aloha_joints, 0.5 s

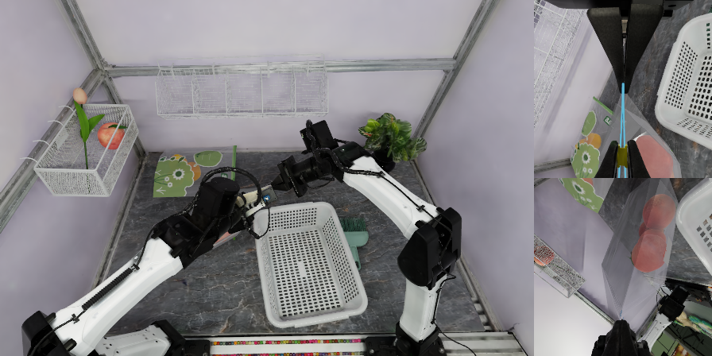R joints 31 111 107 -48 -46 87, 351 45 270, 1 84 -54, -63 -41 -66, 2. L joints -40 66 62 -28 -14 43, 305 102 279, 77 -35 -53, -63 -41 -66, 7. Camera -125 53 875, 64 -1 -77, -2 -100 -1
[-0.692, 1.155, 1.081, -0.487, -0.243, 0.758, 0.08, 0.540, 1.929, 1.876, -0.844, -0.802, 1.511, 0.02]

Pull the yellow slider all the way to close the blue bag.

[-0.475, 0.798, 0.944, -0.707, -0.072, 0.877, 0.00, 0.540, 1.930, 1.874, -0.844, -0.810, 1.506, 0.00]
